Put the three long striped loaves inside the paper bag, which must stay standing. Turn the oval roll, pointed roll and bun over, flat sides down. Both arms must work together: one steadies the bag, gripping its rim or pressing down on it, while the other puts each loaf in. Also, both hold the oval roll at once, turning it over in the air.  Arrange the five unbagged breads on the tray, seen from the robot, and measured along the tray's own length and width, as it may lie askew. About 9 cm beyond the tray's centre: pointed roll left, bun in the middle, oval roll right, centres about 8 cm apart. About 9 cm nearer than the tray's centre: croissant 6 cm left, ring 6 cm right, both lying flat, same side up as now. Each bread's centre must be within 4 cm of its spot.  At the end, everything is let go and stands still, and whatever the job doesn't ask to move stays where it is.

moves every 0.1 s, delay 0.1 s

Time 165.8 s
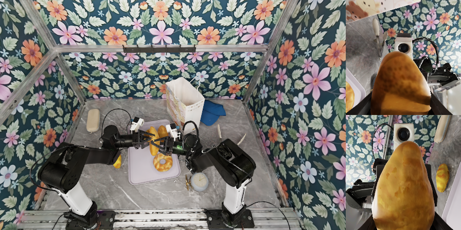C551 R475673356402495517499597525060 L480673360600500506501403477061

R501498500500500500490
R500498500500500500495
R500498500500500500495
R500499500500500500495
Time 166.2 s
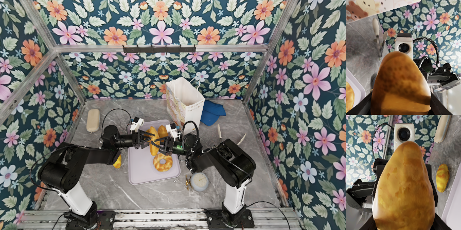C551 R475673356402495517500597525059 L480673360600500506501403477061

R500499500500500501505
hold
hold
L500500501500500500528
L500500501500500500528
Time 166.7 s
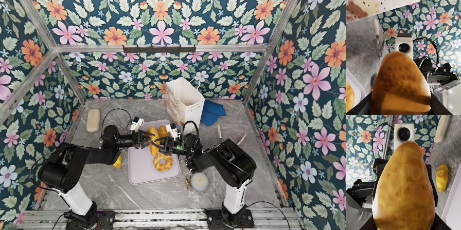C551 R475673356402495517500597525059 L480673360600500506501403477066

L500500500500500500517
hold
hold
hold
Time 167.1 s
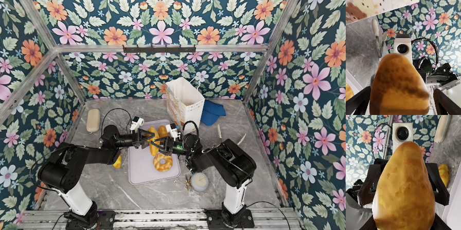C551 R475673356402495517499597525059 L480673360600499506501403476088

R512501499 L487502498
R523503497500500499500 L474502497
R517508502500502493500 L461504495497498504500
R507506508502503488500 L456506489495498508500
